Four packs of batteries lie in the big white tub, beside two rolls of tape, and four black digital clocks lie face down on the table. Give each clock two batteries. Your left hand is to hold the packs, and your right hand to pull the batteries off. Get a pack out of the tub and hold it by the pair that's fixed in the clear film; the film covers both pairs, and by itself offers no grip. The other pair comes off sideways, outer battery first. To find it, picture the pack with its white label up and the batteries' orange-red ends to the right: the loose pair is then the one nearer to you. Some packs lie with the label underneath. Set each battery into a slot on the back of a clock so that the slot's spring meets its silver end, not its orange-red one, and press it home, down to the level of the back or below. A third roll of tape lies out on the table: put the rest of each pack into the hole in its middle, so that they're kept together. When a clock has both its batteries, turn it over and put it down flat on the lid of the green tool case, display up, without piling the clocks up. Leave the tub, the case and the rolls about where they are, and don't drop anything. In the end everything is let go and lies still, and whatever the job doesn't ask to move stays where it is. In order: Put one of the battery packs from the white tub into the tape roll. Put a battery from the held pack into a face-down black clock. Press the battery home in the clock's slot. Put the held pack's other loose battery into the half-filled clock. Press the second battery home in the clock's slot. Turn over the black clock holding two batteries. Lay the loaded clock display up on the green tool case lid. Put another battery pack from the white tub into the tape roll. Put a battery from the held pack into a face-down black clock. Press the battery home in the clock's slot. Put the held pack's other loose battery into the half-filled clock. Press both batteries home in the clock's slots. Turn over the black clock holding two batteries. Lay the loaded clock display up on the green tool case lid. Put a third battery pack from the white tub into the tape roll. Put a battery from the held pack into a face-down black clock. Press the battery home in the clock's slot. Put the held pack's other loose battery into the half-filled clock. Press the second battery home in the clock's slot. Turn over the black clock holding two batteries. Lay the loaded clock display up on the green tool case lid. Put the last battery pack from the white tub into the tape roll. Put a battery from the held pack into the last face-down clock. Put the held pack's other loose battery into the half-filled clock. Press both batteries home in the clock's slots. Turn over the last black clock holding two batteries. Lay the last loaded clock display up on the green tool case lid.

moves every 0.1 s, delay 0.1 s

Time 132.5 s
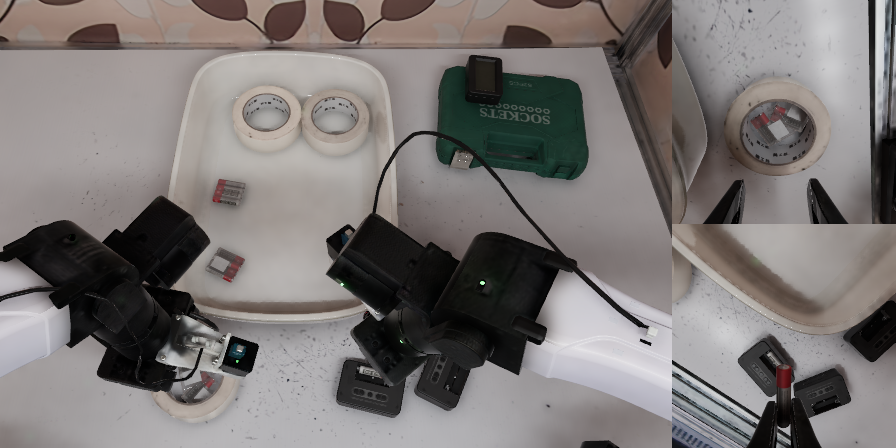C562 R517646294484596523577498564008 L459660292507600501477503403046

R506540481486448481493 L499483497
R502541485488463487493 L499489497
R503535488491479492493 L499493497
R504530489493489495493 L500494498
R504520491495495496493 L501493499
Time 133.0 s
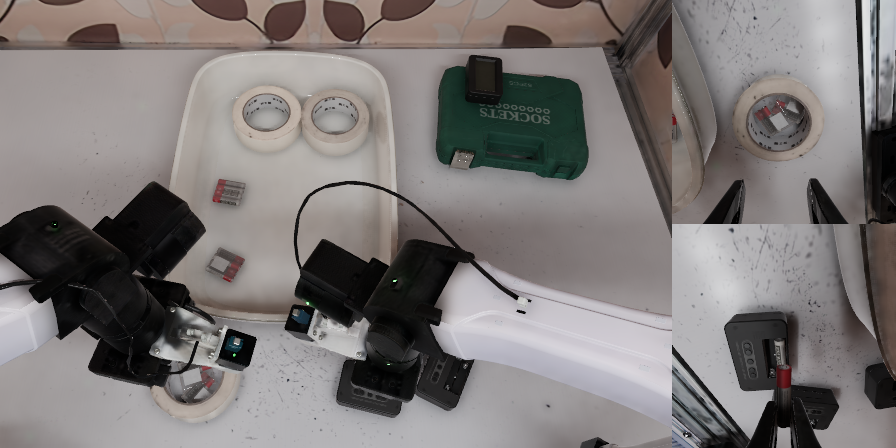C562 R518664289501600505526495596008 L459654292508600501477503403046

R504513491495497497493 L501493499
R503507492496498497493 L501494500
R504505491496498497493 L501496499
R504504491495498496493 L500498499
R505504491495498496493
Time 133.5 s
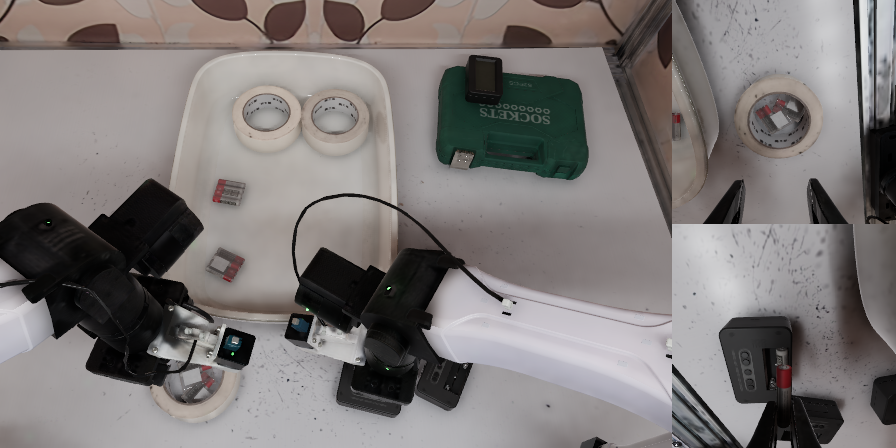C562 R518667289501600505524495597008 L459653292508600502477504403046

R505504491495499496493
R505503491495499496493
R505503492496499497493
R504501494497499497493
R503500496
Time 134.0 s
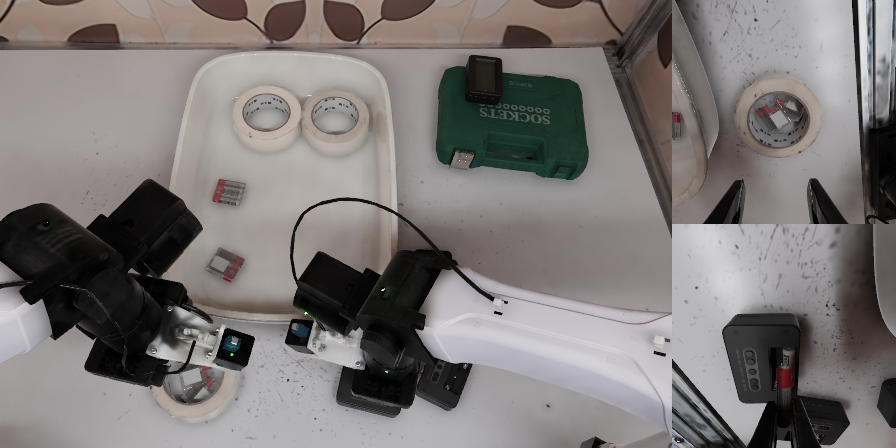C562 R519668287504600502523497597008 L459653291508600502476504403046

R502500498
hold
hold
hold
R499499501
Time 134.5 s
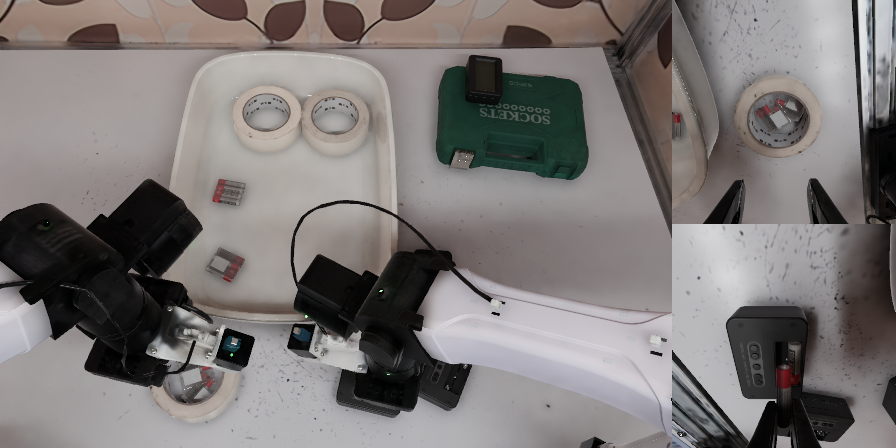C562 R520668286505600500522498597008 L459653291508600502476504403046

R499499501
R499499501
R499499501
R499499501
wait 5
R498502500
R498505500500500501493
R498508500
R499511500
R500513499
R502514498
R504514497
R504512497
